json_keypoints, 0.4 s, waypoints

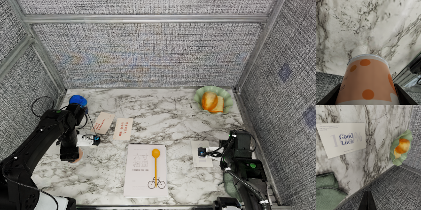R 227 -324 172, 64 -6 -77, 77 -6 64, 0. L 228 320 146, -4 24 -97, -97 -26 -3, 74. Camera -124 -53 888, 64 0 -77, 0 -100 0
{"right": {"points": [150.4, -316.8, 264.6, 219.3, -323.6, 166.0, 234.6, -324.9, 178.9]}, "left": {"points": [232.1, 291.9, 262.3, 182.3, 308.0, 144.4, 273.4, 332.6, 147.1]}}

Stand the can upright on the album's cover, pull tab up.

{"right": {"points": [150.3, -316.9, 264.5, 219.2, -323.7, 165.9, 234.5, -324.9, 178.7]}, "left": {"points": [231.9, 121.8, 258.8, 198.3, 144.1, 142.7, 249.3, 158.9, 142.9]}}
